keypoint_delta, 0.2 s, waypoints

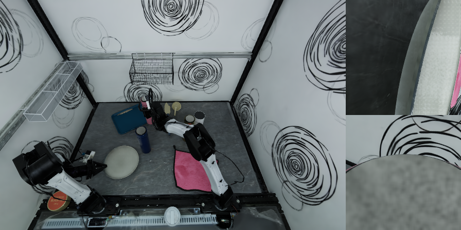R -162 684 661, -51 24 83, 85 -3 53, 64. L -390 832 314, 78 49 38, 45 -87 20, 8. Camera 881, 0 76 65, 100 0 0

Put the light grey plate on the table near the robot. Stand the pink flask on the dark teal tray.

R476488531548483537482488488 L526495505518491452526479458
